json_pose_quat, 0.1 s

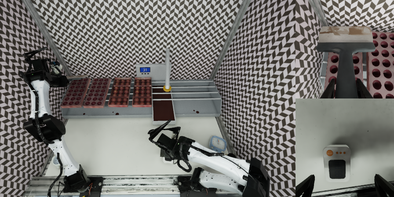R 140 -183 100, 30 -5 -95, -15 -99 0, 92. L 514 473 289, 67 5 -75, 6 -100 -1, 34. Camera -112 -53 879, 64 1 -77, -1 -100 -1
{"right": {"position": [0.140, -0.183, 0.100], "rotation": [0.014, 0.985, -0.076, 0.156], "gripper": 0.092}, "left": {"position": [0.514, 0.473, 0.289], "rotation": [0.015, -0.934, -0.028, -0.357], "gripper": 0.034}}

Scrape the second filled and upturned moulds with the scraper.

{"right": {"gripper": 0.093}, "left": {"position": [0.521, 0.474, 0.249], "rotation": [0.013, -0.949, -0.028, -0.313], "gripper": 0.000}}
